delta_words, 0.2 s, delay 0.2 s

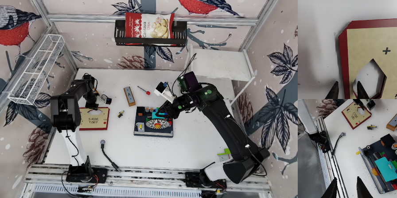R 47 631 334, -74 67 0, 39 43 82, 29. L -341 912 522, 2 100 1, 0 1 -100, 26. Camera 932, 0 84 54, 100 0 0

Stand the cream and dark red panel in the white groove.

R right 0 tipaway 0 open 1 L left 6 down 6 ccw 1 tipleft 1 close 1
